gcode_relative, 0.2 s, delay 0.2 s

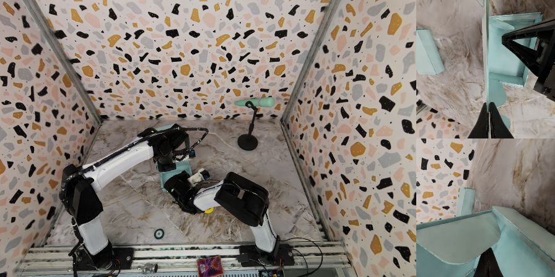R 329 25 72, 92 11 -39, -33 -36 -88, 0. L 320 87 170, 33 9 -94, -92 -20 -34, 1. Camera -142 -67 858, 66 -3 -75, -2 -100 1

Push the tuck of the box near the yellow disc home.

T1 G91 G1 X1.3 Y-5.5 Z-0.4 A0.2 B-0.3 C-0.1 S0.0
T2 G91 G1 X0.1 Y0.2 Z-0.3 A0.0 B0.0 C0.0 S0.0
